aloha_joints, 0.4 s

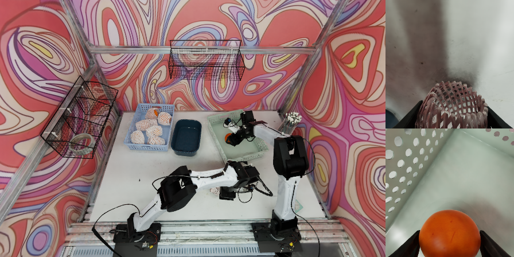R joints 9 122 88 -32 -18 -33, 479 -170 46, 35 38 -86, 72 -70 -1, 68. L joints -72 130 107 -70 -14 24, 180 -86 42, 21 12 -97, -98 9 -20, 69. Camera -130 63 885, 63 0 -77, -1 -100 0
[-1.255, 2.268, 1.875, -1.222, -0.240, 0.418, 0.76, 0.155, 2.122, 1.539, -0.557, -0.317, -0.568, 0.74]

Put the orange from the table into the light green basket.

[-1.253, 2.261, 1.867, -1.223, -0.241, 0.420, 0.93, 0.155, 2.124, 1.547, -0.563, -0.319, -0.568, 0.91]
